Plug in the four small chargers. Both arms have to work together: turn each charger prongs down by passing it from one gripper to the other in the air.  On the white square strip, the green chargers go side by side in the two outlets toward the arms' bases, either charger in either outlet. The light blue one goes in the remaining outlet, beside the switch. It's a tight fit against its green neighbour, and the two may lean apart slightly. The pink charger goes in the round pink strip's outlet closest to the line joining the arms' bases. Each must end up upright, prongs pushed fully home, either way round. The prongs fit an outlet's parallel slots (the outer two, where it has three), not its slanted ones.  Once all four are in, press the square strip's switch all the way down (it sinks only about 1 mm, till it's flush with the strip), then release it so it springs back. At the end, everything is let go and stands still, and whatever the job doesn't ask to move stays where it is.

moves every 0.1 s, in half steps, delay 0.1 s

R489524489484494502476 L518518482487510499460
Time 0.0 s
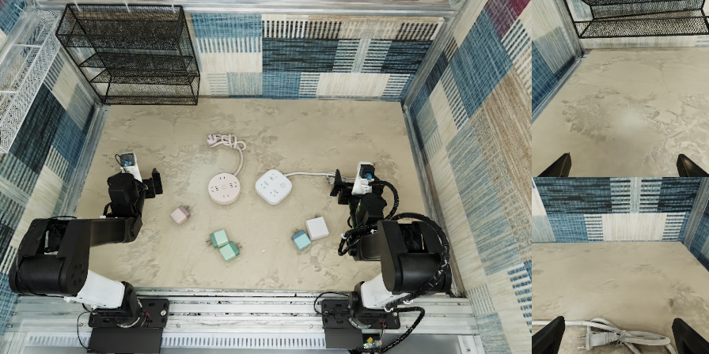C561 R569706372504519598600503495090 L407715378481542589598511516090

R476546479470488505476 L534538464475522498460
R478540480472488504488 L533534466477520499479
R463526474468480509500 L545526454476530501500
R452518469465474511500 L556520443472538504500
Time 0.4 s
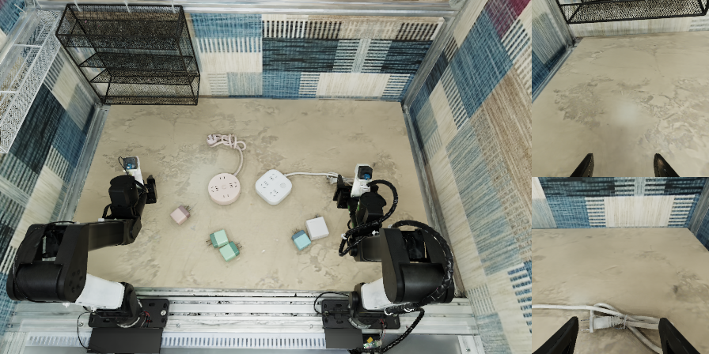C561 R567711369501529596600503498067 L410719374487550585599511509050

R457508478472478510500 L549514451479534504500
R445496477470472514500 L555514445476538505500
R432498470461468516500 L559522436473542508500
R420482463457460519500 L568520424470548509500
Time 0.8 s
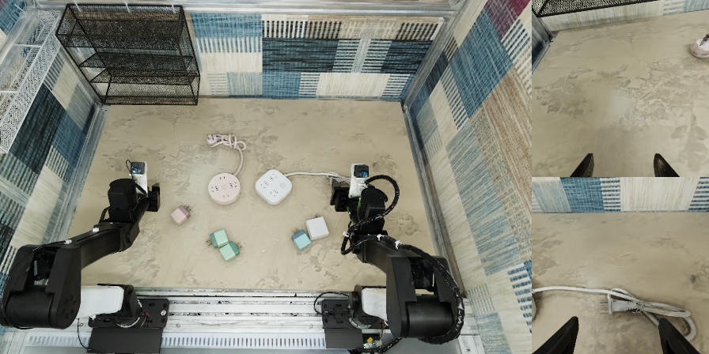C561 R562711366490541591599508508067 L417720367499558582599512493050

R413468460458458522500 L569516423470550509500
R411476452452456521500 L567518422468550509500
R410486445448456520500 L565520421468550510500
R412484442448456520500 L566514424469550511500
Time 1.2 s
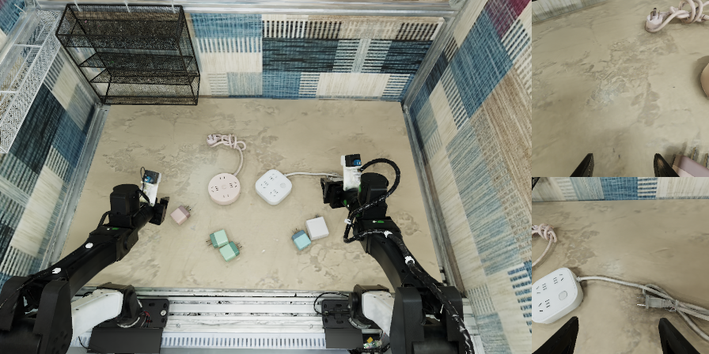C561 R551703363470552579595518524067 L426721357514567573594514469050

R414476441450456521500 L566502430472550510500
R416476441450454521500 L565494436475550509500
R416478441449454518500 L563492437475550507500
R417480440449454518500 L564494435475550507500
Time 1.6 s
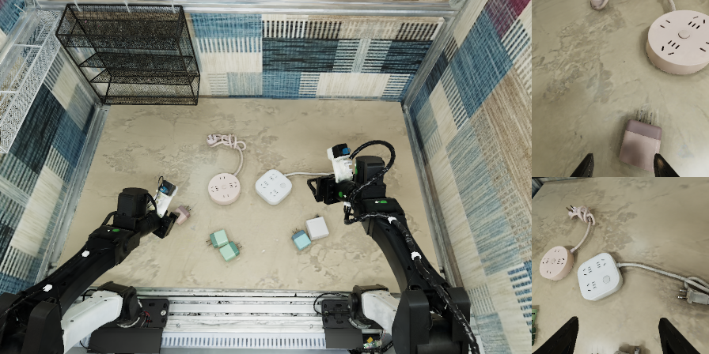C561 R539697359451563560587533537067 L436722346526577558583513446050

R416476437449454518500 L563496433475550509500
R422472437449454518500 L565494432475548507500
R425470436451456519500 L563492433475548507500
R427470442454456518500 L562494435475548507500
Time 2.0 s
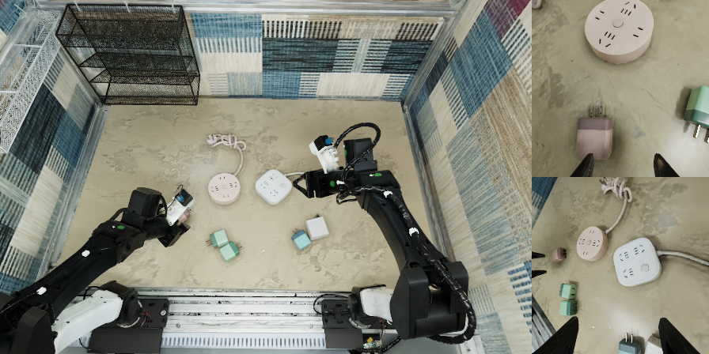C561 R528692355437569535576547544067 L446721337535584542567509427050

R429468447458458517500 L560496438475546507500
R447476454469468513500 L543496455482534506500
R452478459473472513500 L539494462485530505500
R457478458474474511500 L537494468488528504500
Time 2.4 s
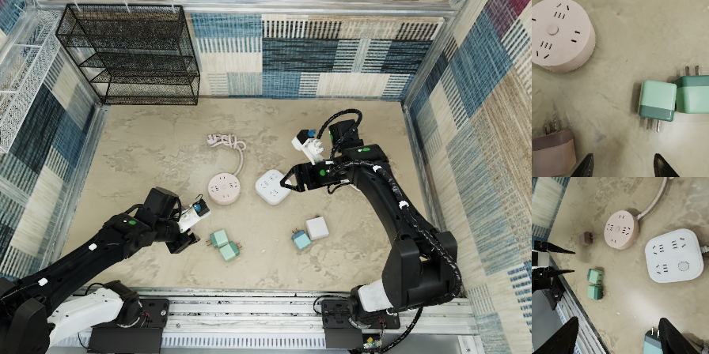C561 R519689352429569513566558548067 L455721329539588526551503414050

R455474468476474512500 L543492470488528504500
R465480470478478510500 L531492476490522502500
R470484468480480511500 L518492484494514500500
R472484469481482509500 L509492489496508500500
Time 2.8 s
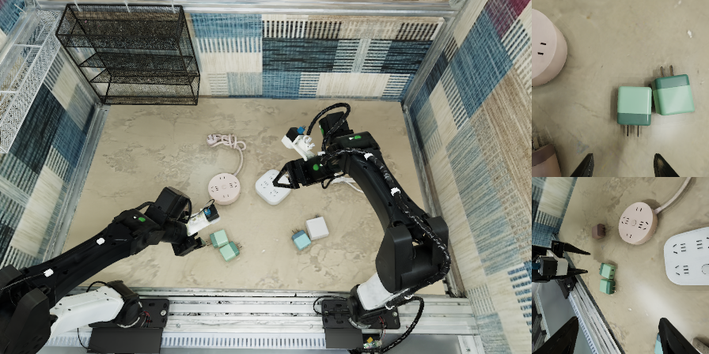C561 R514686351427568502560563549067 L459721326539590518541501409050

R470482473483482510500 L506492492496506498500
R470482473483482510500 L506492492496506498500
R472482473483484510500 L507492494496504498500
R472484473483484510500 L507492494496504498500
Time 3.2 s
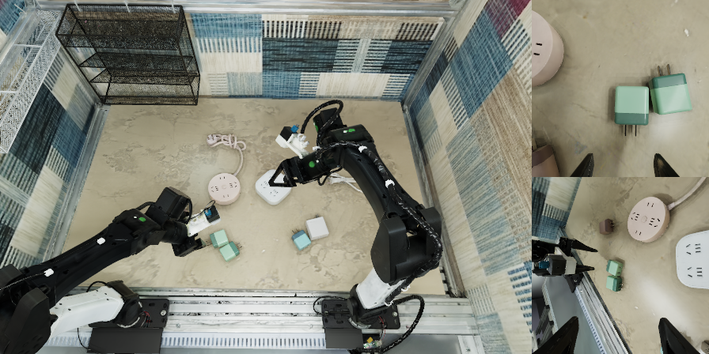C561 R511685350426567495556566550067 L460721325539590517540501408050

R474484474484484508500 L506492496
R480486474485488509500 L504496495
R485488474488490508500 L502500494
R489488474488492508500
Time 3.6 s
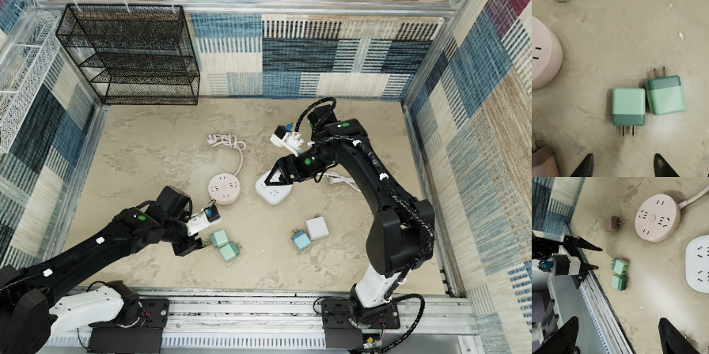C561 R509684350425566490553568550067 L460720325540590516539499408050

R490488476489494506500
R490488476491494507500
R490488478491494507500
R492490482491494505500
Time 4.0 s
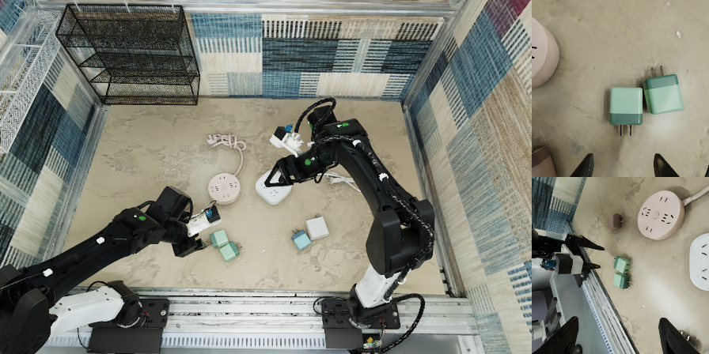C561 R508684348425565488552569550067 L460720324540590515538499408050

R494492489494496504500
R498498495
R500502496
hold
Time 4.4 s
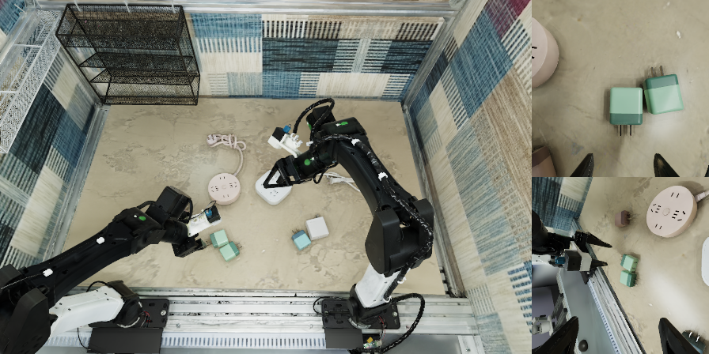C561 R507683347424563484549572549067 L460720324540590515538499408050

hold
hold
hold
hold
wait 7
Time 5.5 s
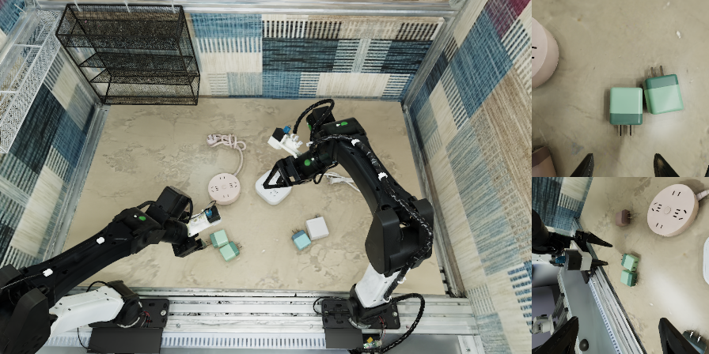C561 R507683346424563484549572549067 L460720324540590515538499408050

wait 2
L507500509503500499500
R499502502 L513502516508500497500
L519508517508500497500
L520512515508500497500
L519522512
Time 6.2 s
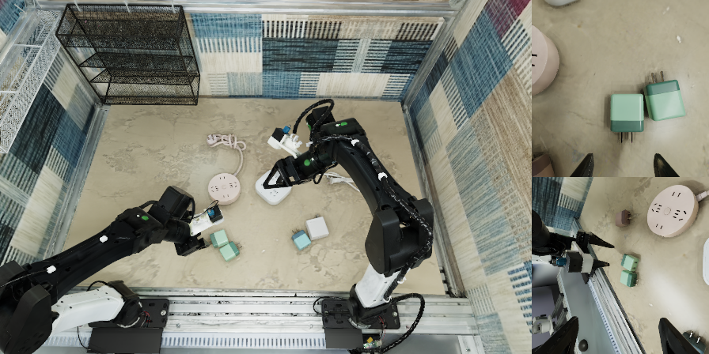C561 R507683347424563484549572549067 L463721325541590516537500407050

L516528509
L512534507503498499500
L508540506
L508542508
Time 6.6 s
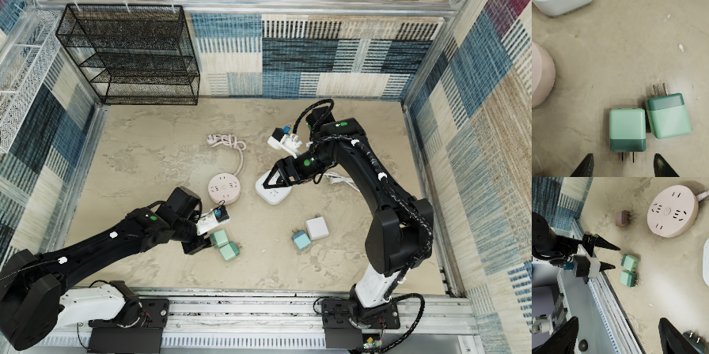C561 R507683347424563484549572549067 L466724327543589517536501407050

L510542506
L509544499498496504500
L506548492493496506500
L499538491493496506500
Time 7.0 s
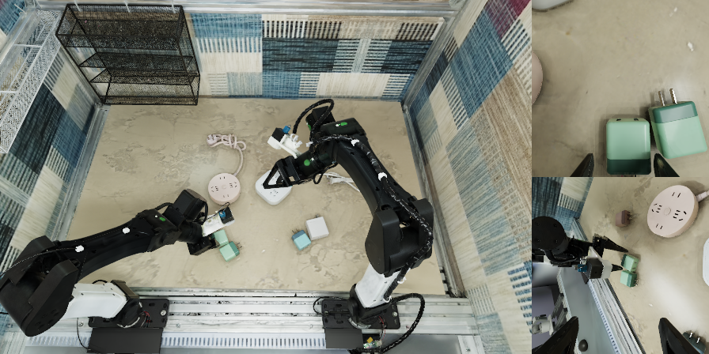C561 R507683347424563484549572549067 L469729327542589516535500406050

L494526493496496505500
L491514496
L491512496
L490514494499496502460
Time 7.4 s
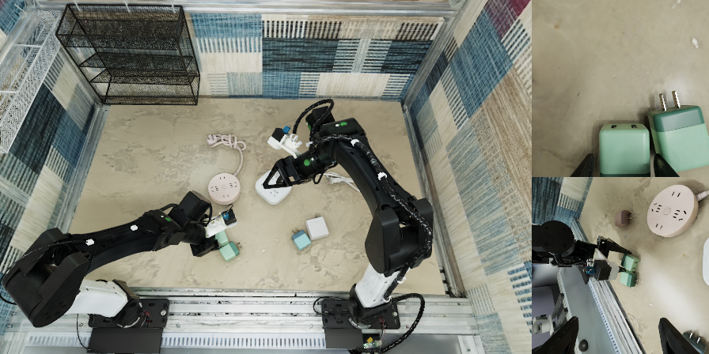C561 R507683347424563484549572549067 L470732327541590515535499406050

L490514494499496502460
L490514494498496504462
L489514491498498504462
L487514490498498506462
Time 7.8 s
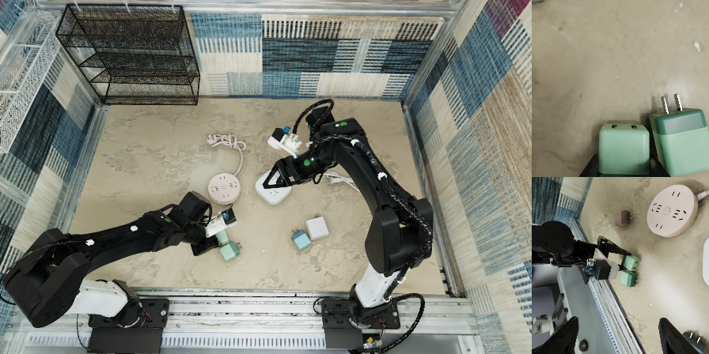C561 R507683347424563484549572549067 L470732328542589516537500407039

L487514490
L475508477489500511490
L465502464482500516490
L474474474488500512490
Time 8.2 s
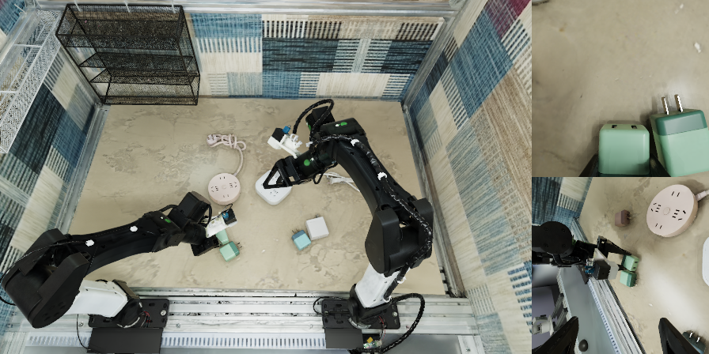C561 R507683347424563484549572549067 L470732327542589516537500407039

L488448493498500506490
L501442507503500499490
L525424528516500487490
L536420539523500481490
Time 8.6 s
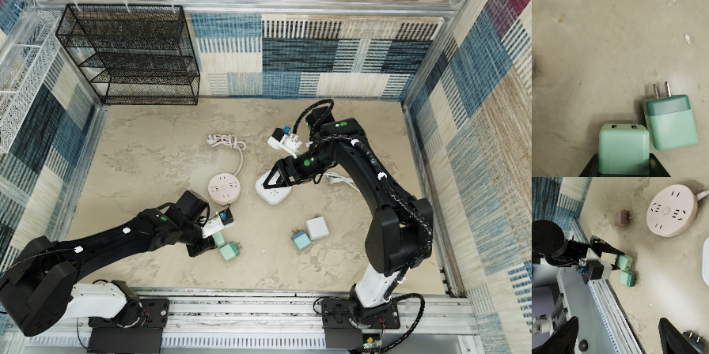C561 R507683347424563484549572549067 L468728326539591514537499407039

L541418541526500478490
L554412548534502471490
L564404555541502465490
L555416549535500467490
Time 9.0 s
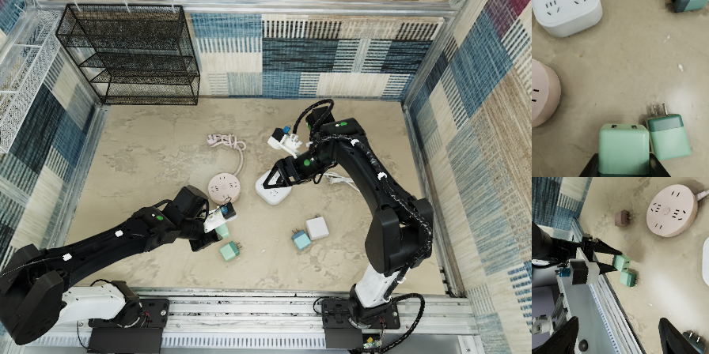C561 R507683347424563484549572549067 L472720330546586523536505407039

L560410553539500464490
L562406554542500461490
L553418546535500467490
L554416542536502465490
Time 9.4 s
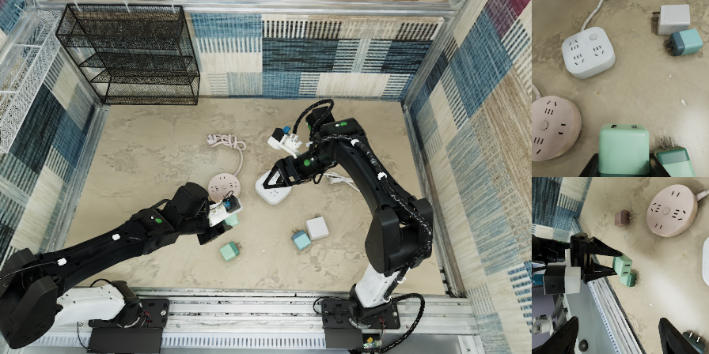C561 R507683347424563484549572549067 L480712335557575534537514408039

L553420539536502465490
L543432531532502470490
L543434531529502471490
L542438530529500473490
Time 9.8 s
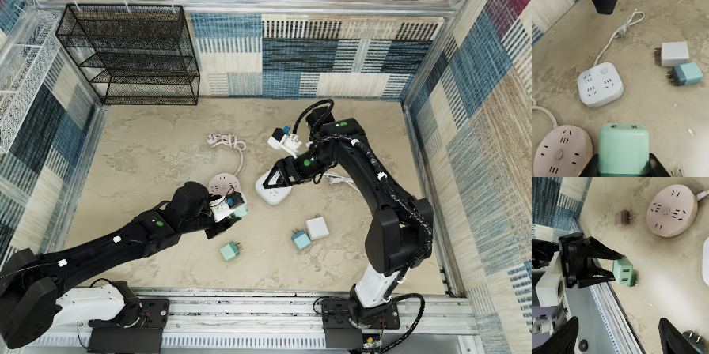C561 R507683347424563484549572549067 L486705339566563541537521409039

L542440530529502473490
L533452525523500477490
L529456525519500480490
L528454522518500482490
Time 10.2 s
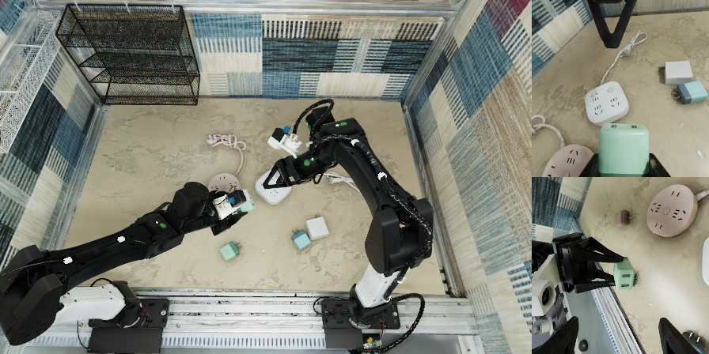C561 R507683347424563484549572549067 L491701342570554546538525411039

L528456520518502482490
L526456520518502482490
L526456520518502482490
L526456520518502482490
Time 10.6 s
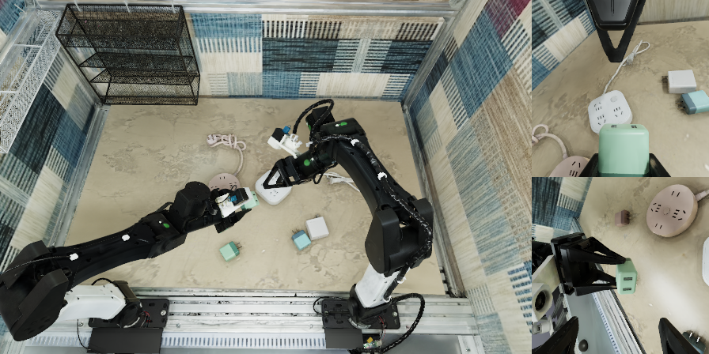C561 R507683347424563484549572549067 L493699344573549548539527412039

L524458516518502484490
L519462512515502485490
L513464510514500488490
L510468508513500490490
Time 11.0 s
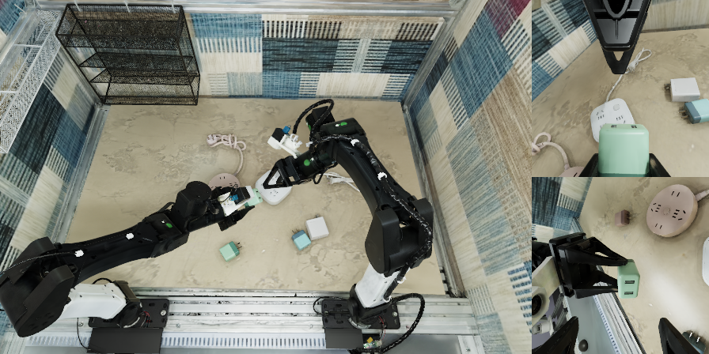C561 R507683347424563484549572549067 L495698345575545549540529413039

L510470508510500491490
L508470508510500491490
L508474508509500493490
L506478507507500494490
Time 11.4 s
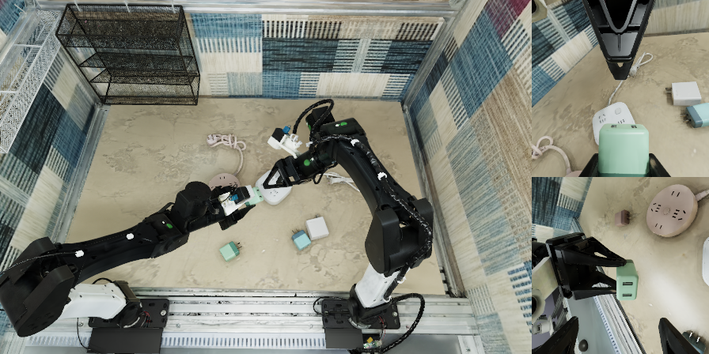C561 R507683347424563484549572549067 L496696345575543550540530414039

L503484503504500495490
L501490503
L502494501
L500496500
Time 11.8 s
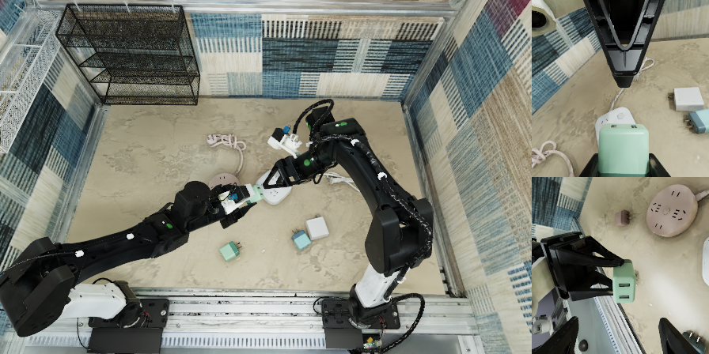C561 R507683347424563484549572549067 L496695346576540551541531414039

hold
hold
R478516510507500503500
R456534518517498507500
R448542522518498508500
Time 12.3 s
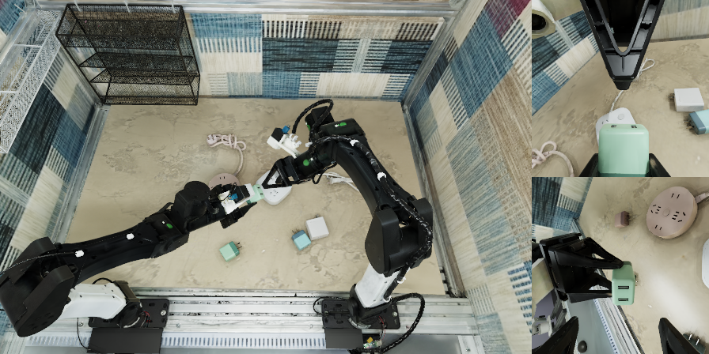C561 R506684347424563485549572550067 L497694346576540551541531414039

R450542505507500505500
R456538492497502503500
R469526491493504501500
R482516497496504500500
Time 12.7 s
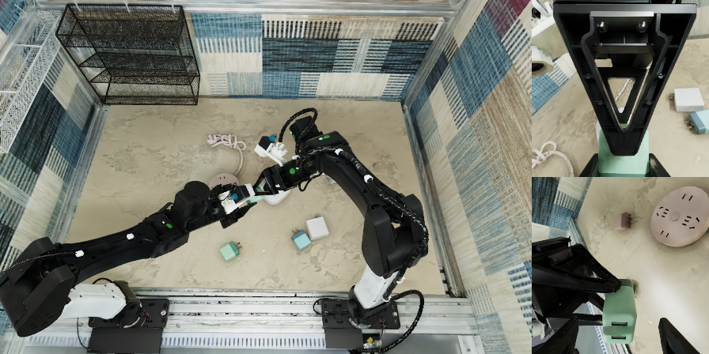C561 R498692345423562483546572552067 L497694346576540551541531414039

R495504507499504502491
R499500508502504501491
R500502504500502500485
R501502503500502500489
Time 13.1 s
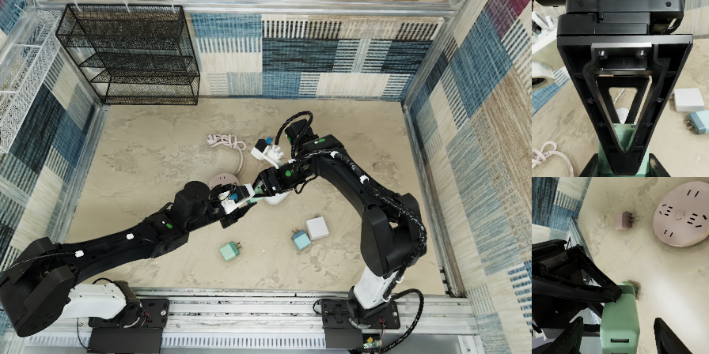C561 R496693345423561483547573551056 L497694346576540551541531414039

R501502503500502500484
R502502501500502500490
R501500503500500500460
R499500502500500500462
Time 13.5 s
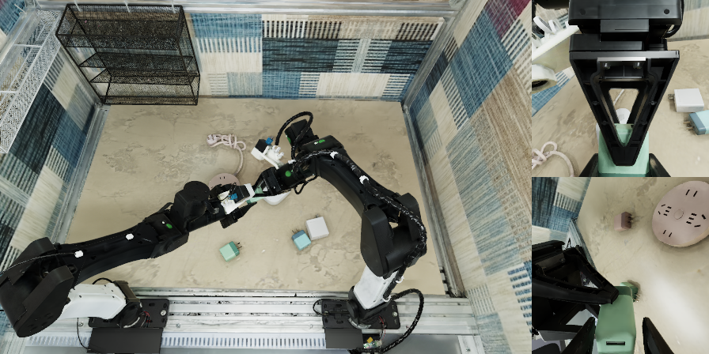C561 R496693345422561483547573550032 L496694346576540551541531414039

R503500503503500499475
R501500503503500499475
R501500503503500499475 L500500500500502500522
L500500500500502500522
L501500498500502500520
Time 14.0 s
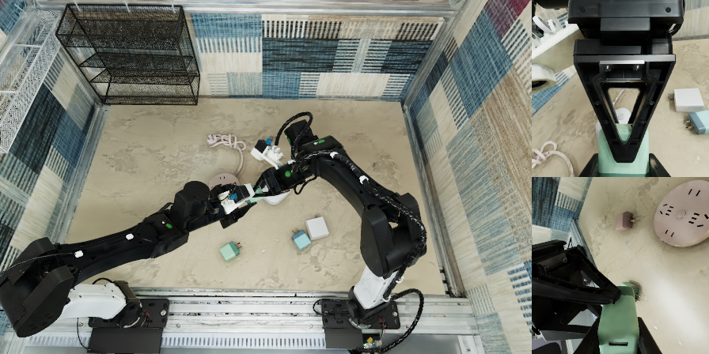C561 R496693345423561483547573550025 L497694346577540551541531414049

hold
R521514502498500488490 L485506494498498506500
R545534506495502476490 L470514488495496511500
R545538521500498463490 L446500489500484511500
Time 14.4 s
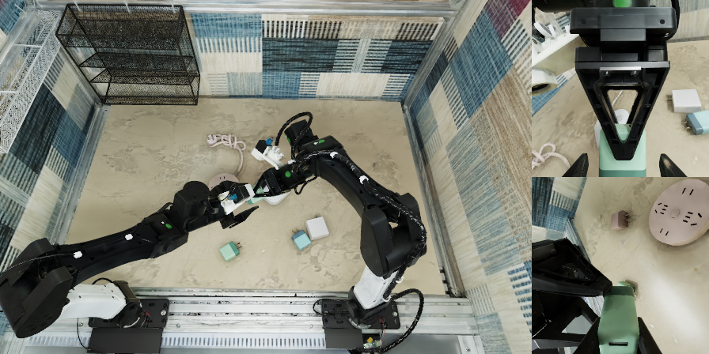C561 R498695345425564484550571550026 L496693345577539550540531414059

R537532535508494456490 L427494494506472511500
R524520540515490452490 L432502481508464512500
R521516537516488450490 L447514465508460512500
R522518531515486448490 L466526451505460513500
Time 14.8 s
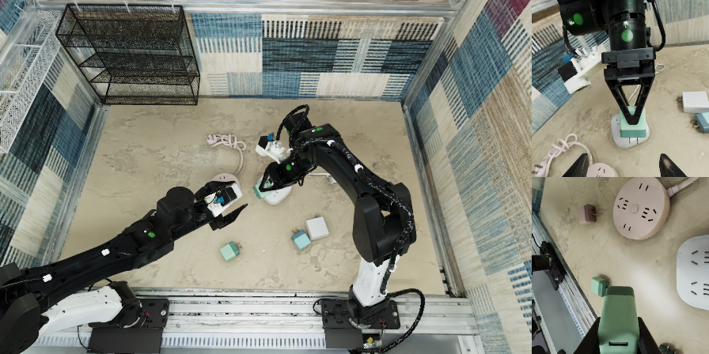C561 R503699353439578487562557553026 L489686343572534560549537421059

R522522531512486444490 L467532449504458512500
R526524530513488443490 L464530457506454511500
R529522529511488442490 L460526460507452509500
R526518526511490448490 L475526455504462506521
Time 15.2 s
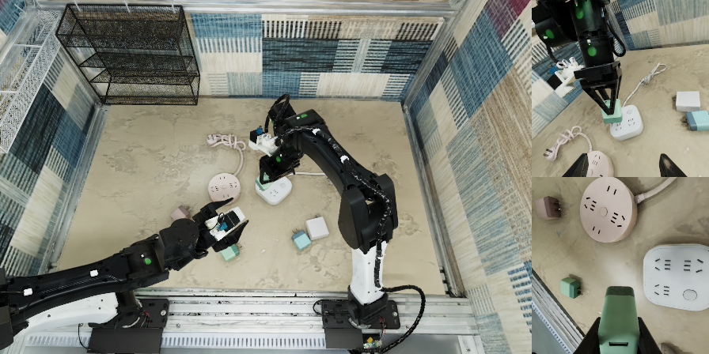C561 R504702360461592492570535562026 L490685331566531569556542428059

R521514524509490456490 L486524455501474503521
R519512517506492464490 L493526458497482501511
R515508506504494474490 L490528478497486503500
R507506514505494476490 L484532496497486507500
